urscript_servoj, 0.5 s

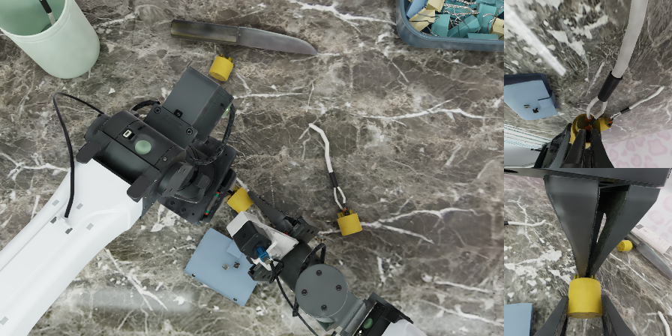R joints 51 98 24 54 11 -12, 279 -5 87, 72 61 -34, 69 -68 25, 31. L joints -34 112 91 -58 20 -95, 303 25 104, -7 -37 -93, 86 -49 13, 8. Camera 225 4 768, 16 -2 -99, -1 -100 2
servoj([0.8972, 1.7146, 0.4270, 0.9417, 0.1863, -0.2041]) # right
rq_move(170) # right
servoj([-0.6008, 1.9601, 1.5843, -1.0177, 0.3425, -1.6598]) # left
rq_move(234) # left

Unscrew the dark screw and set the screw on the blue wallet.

servoj([0.8941, 1.7141, 0.4257, 0.9366, 0.1797, -0.2042]) # right
rq_move(255) # right
servoj([-0.5891, 1.9422, 1.5868, -1.0456, 0.3502, -1.6848]) # left
rq_move(252) # left
